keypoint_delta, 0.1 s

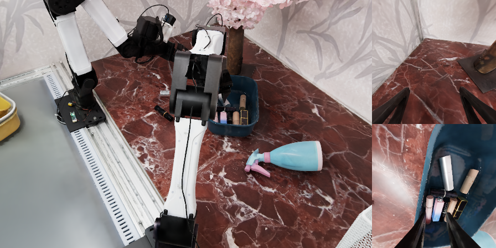R 97 664 750, 19 98 10, 97 -20 13, 39. L -41 648 1036, 58 40 71, 77 2 -64, 93. Camera 738, 0 72 70, 100 0 0

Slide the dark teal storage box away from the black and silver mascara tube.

R453468498475497510480502534 L500500500500500500500499500
